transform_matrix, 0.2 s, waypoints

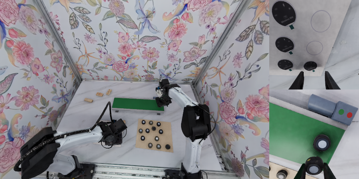R 437 -200 78, 16 10 -98, 34 -94 -4, 30. L 169 96 32, 9 -12 -99, 14 -98 13, 37. Camera -44 -36 809, 65 4 -76, 6 -100 -1
right matrix: 0.929 0.335 0.159 0.437 0.324 -0.941 0.096 -0.200 0.182 -0.037 -0.983 0.078; gripper: 0.030
left matrix: 0.986 0.144 0.089 0.169 0.154 -0.981 -0.121 0.096 0.070 0.133 -0.989 0.032; gripper: 0.037

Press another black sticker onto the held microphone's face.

right matrix: 0.932 0.345 0.115 0.430 0.341 -0.939 0.054 -0.199 0.127 -0.011 -0.992 0.060; gripper: 0.022
left matrix: 0.978 0.183 0.101 0.171 0.183 -0.983 0.007 0.103 0.100 0.012 -0.995 0.031
